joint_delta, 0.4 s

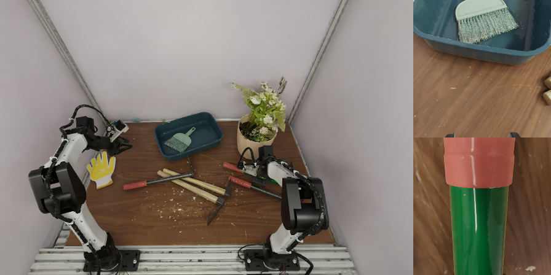R joints 0 94 52 -28 1 -69, 348 -310 27, 35 -1 -94, 87 -37 33, 23. L joints 16 109 92 -52 46 61, 441 306 172, 44 -62 -65, -81 -58 1, 35. Camera -127 -70 883, 65 1 -76, 0 -100 -1

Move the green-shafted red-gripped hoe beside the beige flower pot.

R500496498500501500517 L500500500500500500501
